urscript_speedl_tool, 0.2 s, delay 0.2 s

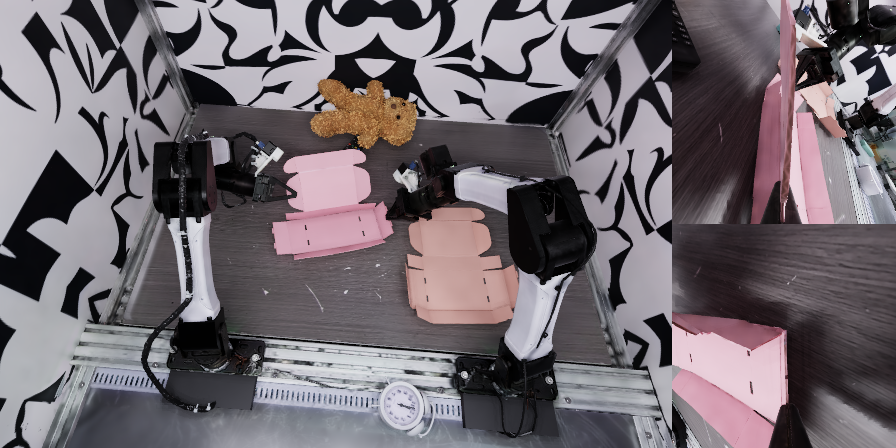R 146 807 478, -61 79 7, 79 60 16, 1. L -107 766 518, 97 23 -10, 12 -76 -64, 1. Camera 840, 1 87 49, 100 -1 0

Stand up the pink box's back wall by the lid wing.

speedl(in_tool([-0.005, -0.005, 0.003, 0.01, -0.01, 0.00]), a=5) # right
rq_move(255) # right
speedl(in_tool([0.012, -0.008, -0.002, 0.00, 0.00, 0.00]), a=5) # left
rq_move(255) # left
